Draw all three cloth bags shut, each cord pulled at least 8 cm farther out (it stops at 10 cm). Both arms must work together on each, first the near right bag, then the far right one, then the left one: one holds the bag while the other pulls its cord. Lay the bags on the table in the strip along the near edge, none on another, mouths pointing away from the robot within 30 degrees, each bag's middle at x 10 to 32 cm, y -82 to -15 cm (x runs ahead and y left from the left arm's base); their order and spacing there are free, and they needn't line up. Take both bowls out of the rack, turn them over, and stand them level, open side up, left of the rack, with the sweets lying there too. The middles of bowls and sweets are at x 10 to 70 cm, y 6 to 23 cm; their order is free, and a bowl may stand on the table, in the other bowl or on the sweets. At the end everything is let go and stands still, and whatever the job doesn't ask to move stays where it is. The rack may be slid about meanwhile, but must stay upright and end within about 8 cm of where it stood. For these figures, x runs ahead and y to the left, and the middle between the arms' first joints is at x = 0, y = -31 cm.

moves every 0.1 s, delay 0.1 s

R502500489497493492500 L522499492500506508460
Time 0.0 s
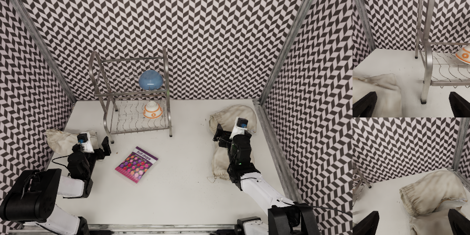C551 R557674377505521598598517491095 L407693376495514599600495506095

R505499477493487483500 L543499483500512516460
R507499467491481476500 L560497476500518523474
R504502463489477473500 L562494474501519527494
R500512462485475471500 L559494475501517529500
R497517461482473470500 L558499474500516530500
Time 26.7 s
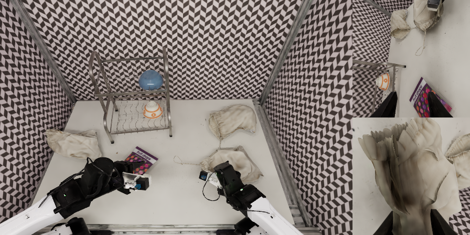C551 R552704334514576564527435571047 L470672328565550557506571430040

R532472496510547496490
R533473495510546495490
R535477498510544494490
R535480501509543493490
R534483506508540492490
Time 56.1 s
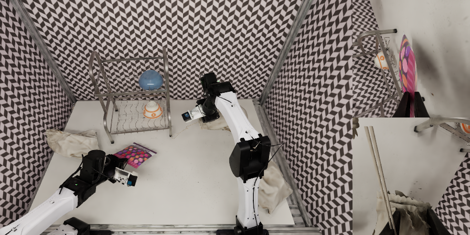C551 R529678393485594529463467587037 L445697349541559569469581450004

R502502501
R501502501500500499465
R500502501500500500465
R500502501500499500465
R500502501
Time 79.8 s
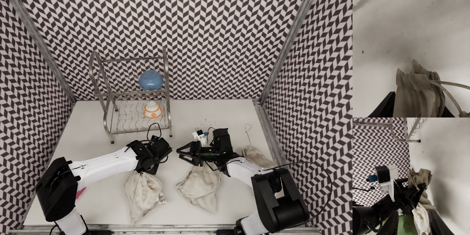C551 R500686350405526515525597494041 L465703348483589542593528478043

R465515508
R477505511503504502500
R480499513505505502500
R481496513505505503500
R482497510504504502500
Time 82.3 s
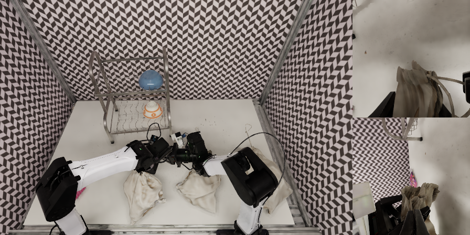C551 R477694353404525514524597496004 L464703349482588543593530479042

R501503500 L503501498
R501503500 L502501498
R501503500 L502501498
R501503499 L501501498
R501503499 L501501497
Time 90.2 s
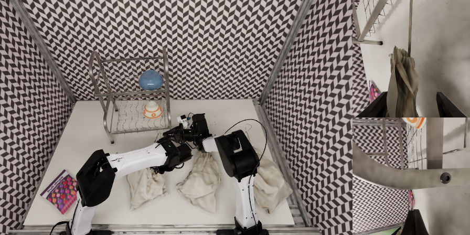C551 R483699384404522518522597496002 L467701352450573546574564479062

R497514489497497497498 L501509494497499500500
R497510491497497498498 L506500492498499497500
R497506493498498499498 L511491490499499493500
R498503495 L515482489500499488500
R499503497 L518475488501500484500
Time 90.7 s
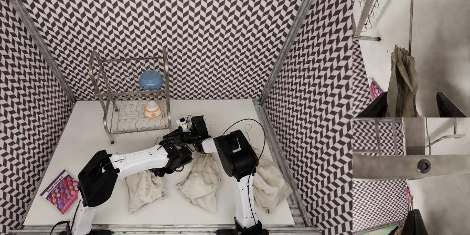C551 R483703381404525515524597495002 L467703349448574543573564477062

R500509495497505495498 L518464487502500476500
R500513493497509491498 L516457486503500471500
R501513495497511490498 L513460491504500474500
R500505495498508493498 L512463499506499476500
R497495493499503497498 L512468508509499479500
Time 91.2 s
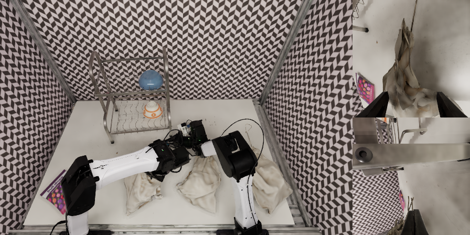C551 R484710380408533521532594491002 L470697340463585537583548473062

R493492488499499499498 L511470511510498480500
R491492485498497501498 L512467515512498479500
R490491483497496502498 L513466518514498480500
R490488483497494503498 L513470521514498483500
R489489483497493504498 L512474524514498486500
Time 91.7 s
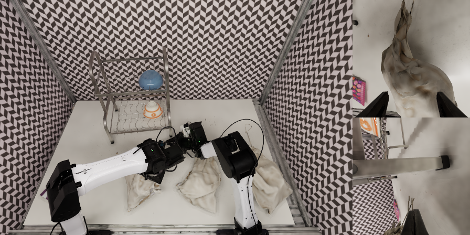C551 R486714383414540531538592488002 L470692334475591532590534473062

R488490483498493504498 L512477525514498488500
R489493483498493504498 L511477525515498489500
R489495483497493504498 L511477525515498490500
R489495483497493505498 L510476526515498490500
R488494483497492505498 L509477524514499491500
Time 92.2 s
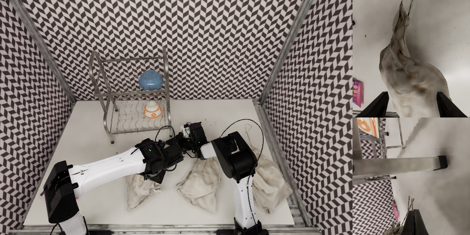C551 R486714383414540532539592488002 L471692334478592532591532473062

R488494483497492505498 L508481521512499493500
R488495483496492504498 L507487516510499495500
R488495483496492504498 L506493511506500498500
R488494483496492504498 L504497506503500499500
R489495483496493504498 L502498503
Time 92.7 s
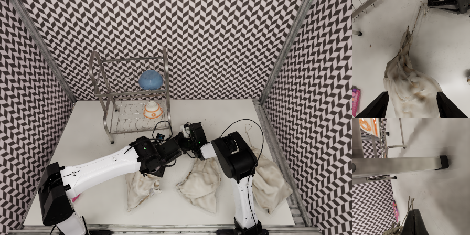C551 R485714382414540531538592489002 L472687340484589543593528478062

R491495485496493504498
R495496489497495504498 L500502499
R498496494498497503498 L499502499
R500497497 L499502499
R500497499 L500502499
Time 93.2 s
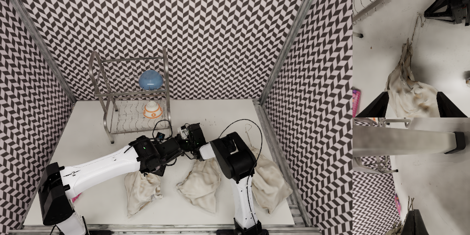C551 R483714378411538525536593488002 L473686340484589544594528478062

R500497501 L500502499
R501497502 L500502499
R501497502 L501502499
R501497502 L501502499
R501498502 L501502499
R501498502 L501502499
R501498502 L501502499
R500498502 L501502499
R500498502 L501502499
R500498502
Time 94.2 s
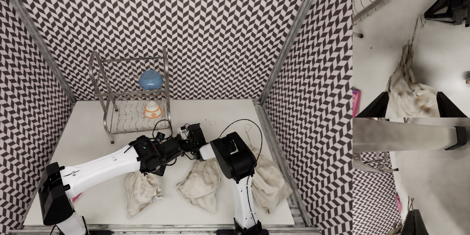C551 R483714378410537524535593488002 L473686340484589544594528478062

R500498502
R500498502
R500498502
R501499502
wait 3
L495509504498504500500
L489519509496507499500
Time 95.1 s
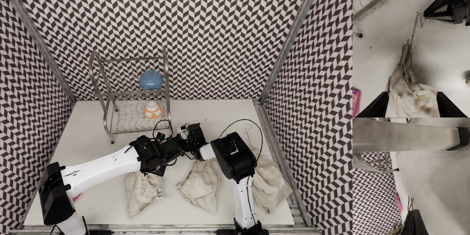C551 R483713378410537524535593488002 L473686340484589543594528478062

L484529512494510499500
L483530513494511498500
L490523512497511496500
L497519512499511494500
L501517511500508495500
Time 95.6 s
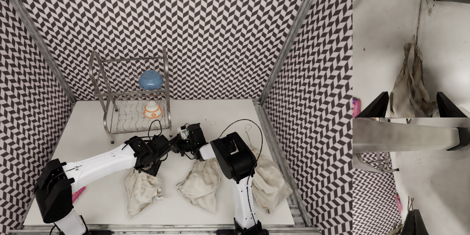C551 R483713378410537524535593488002 L466699344485592535591527468062

L502517510501506496500
L502516509502504497500
L500518507501503498500
L499518506
L499514504
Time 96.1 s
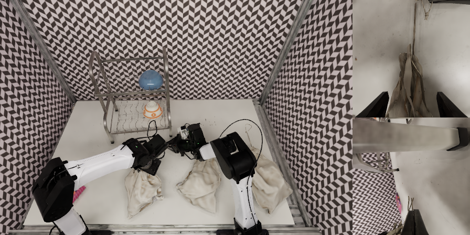C551 R483713378410537524535593488002 L466704348491593537590523464062

L498514502
L497514501
L496515501
L496516501
L495517500
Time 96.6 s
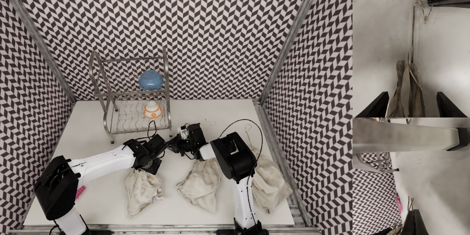C551 R483713378410537524535593488002 L467707350493592538590522463062

L495515499
L494513497498500502494
L493511496498500502494
L493510496498500503488
L492510495498500503488
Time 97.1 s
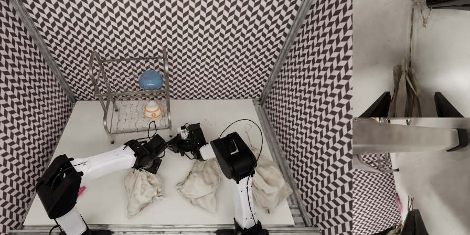C551 R483713378410537525535593489002 L467708351494592539591521463055

L492510495498501503488
L494510493497501503488
R499498500 L495509493497501502488
R498496501 L496507493496501502488
R498495501 L497507493496502501488
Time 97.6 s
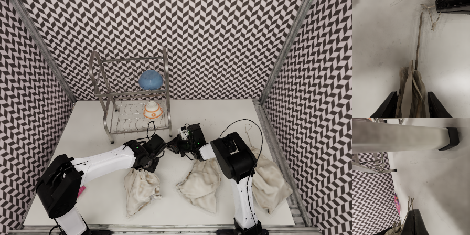C551 R483715378411539524537592487002 L466709353492591541591524466038

R498494502 L499506492496502501488
R497493502 L502506490495502500488
R497493502 L503506489495503499488
R497493502 L505507489494503499488
R498494502 L506507488494503498488
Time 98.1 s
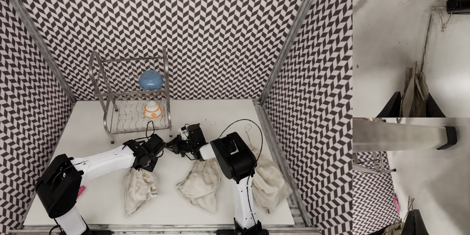C551 R483715378411540524537592487002 L463709354489590542591527468029

R498494502 L507507488494504498494
R498494502502499502498 L507507488494504497494
R499495502 L508507487493504497494
R498496502 L508508487493504497504
R498497501 L509508488493504497500
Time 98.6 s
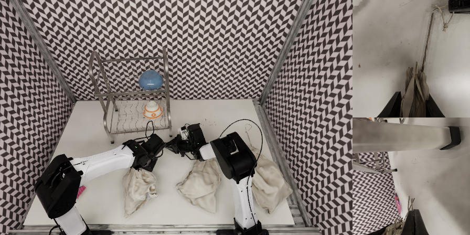C551 R483714378411539524536592487002 L463708354488590543591527468028

R498497501 L509508487493504497500
R499497501 L509508487493504497500
R499498501 L509509488493504497500
R499498501 L509509487493504497500
L509509487493504497500
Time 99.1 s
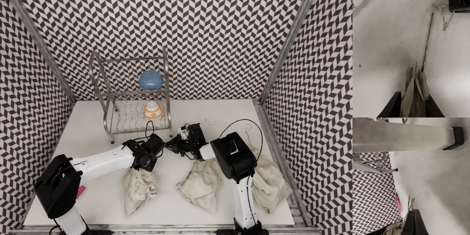C551 R483714378411538524536593488002 L463708354488589543591528468028

L509509487493504497500
L510509488493504497500
L510509488493504497500
L510509488493504497500
L510509488493504497500
L510509488493504497500
L510509488493504497500
L510509488493504497500
L510509488493504497500
L510510488493504497500
L510510488493504497500
R501501503500502499498 L511505486494502497500
R502502506500504498498 L512500484496500497500
R502503508500505498498 L513498481496498497500
R503505510499507497498 L515496478496496497500
R505508513499509496498 L517498474495495496500
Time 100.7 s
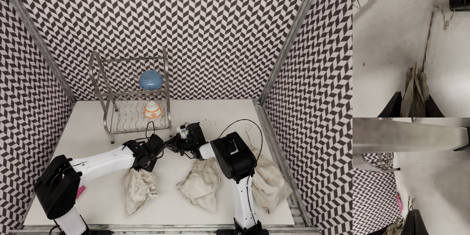C551 R482712378410536523534593489002 L462707354485588545591531471027

R506511513498510495498 L519500470494495495500
R509515516497513494498 L522501468493496494500
R512518519496515493498 L524502466493496493500
R515519520495516493498 L524503469492498492500
R517520522495517492498 L526504468491499492500
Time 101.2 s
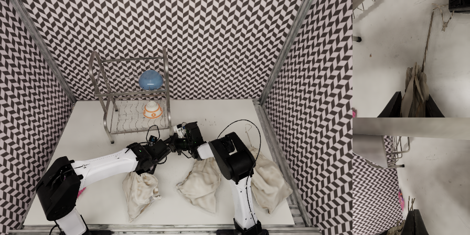C551 R478709377408533520532594493002 L461705351477585548592535482027

R519521523495517492498 L527505467490500491500
R520522524495518492498 L528505466490500491500
R521522525495518492498 L529505465489500490500
R522523527496519491498 L529505465489500490500
R522524528496520491498 L530506464488500490500
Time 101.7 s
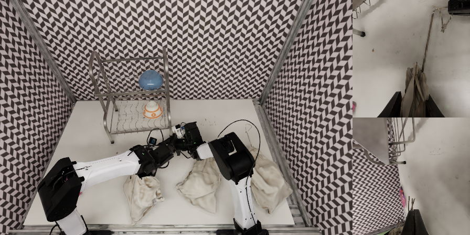C551 R477709375407532517531595493002 L462705348474583549592536488027

R523524529496521490498 L530506465488501490500
R524524531497521490498 L529506467488502490500
R524525531497522490498 L528506468487504490500
R525525532497522489498 L528507469487504490500
R525525533497522489498 L528507470487505490500
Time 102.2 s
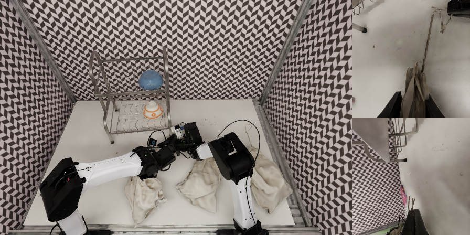C551 R477708374406531515530595493002 L462704347472583549593536492027

R525525533497522489498 L528507470487505490500
R525525533497522489498 L528507470487505490500
R525525533497522489498 L528507470487505490500
R525525533497522489498 L528507470487505490500
R525525533497523489498 L528507470487505490500
R525525533497523489498 L528507471487505490500
R525525533497522489498 L528507471487505490500
R525525533497522489498 L528507471487505490500
R526525533498522489498 L528507471487506490500
R526525533498522489498 L528507471487506490500
R500500500500500500498 L500500500500500500500
hold
R501501502 L502501498
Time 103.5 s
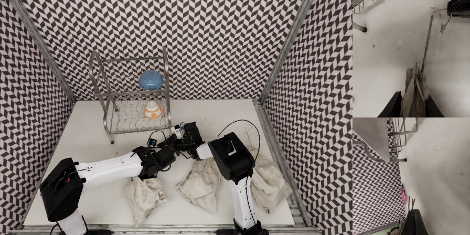C551 R476708374406531515530595492002 L463704347472583549593536493027

R503504502 L503502497
R503506501498502498498 L503503496
R503506500498502498498 L504504496497501498500
R504507500498502498498 L504504496497501498500
R504507500498502498498 L504504495497501498500
R505510501498504497498 L506505496498500503500
R506512503497506496498 L507506497499500507500
R508514504497508496498 L508507498500499511500
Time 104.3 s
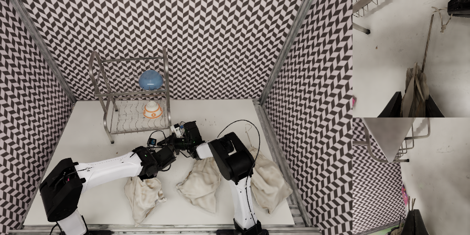C551 R476707375406530515529595494002 L462703347470581551592539493027

R509517505497509495498 L509509499501499513500
R510518505498510494498 L509510499502499513500
R511520505498511493498 L508511498502498513500
R511520506499511493498 L508512498503498513504
R512521507500512492498 L507512499503497513500
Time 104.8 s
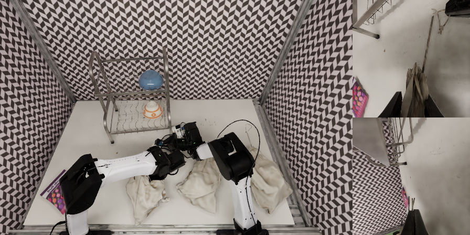C551 R477709376407532519530595488002 L464704348456573553584554494026

R512521508501512492498 L507512499503497513500
R513521509501513491498 L506511499503497513500
R514521510502513491498 L506511499504497513500
R515522511502514491498 L505511499504497513500
R514521510502512491498 L504510498503497509536
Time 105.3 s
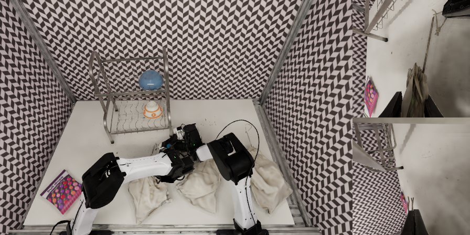C551 R477711376409534524531594484002 L467705349443562555572569497026

R514519509502511492498 L502509497502497505536
R514519509502510492498 L499508495501497501522
R516522507499510491498 L499503495501497500500
R516524505498509491498 L500501496501497499500
R516525505498509491498 L500501496500497498500
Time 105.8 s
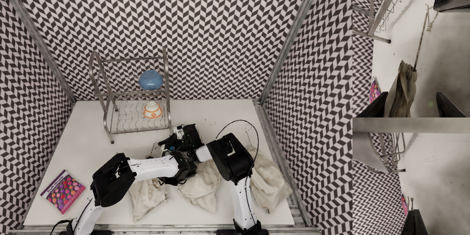C551 R477710377409533527530594487002 L467708350439556556567574499061

R515524505498509491498 L501501496
R514521505498508492498 L502500497
R511517505498506493498 L502500497
R509513505498505494498 L503500498
R507510505499504496498 L502499498
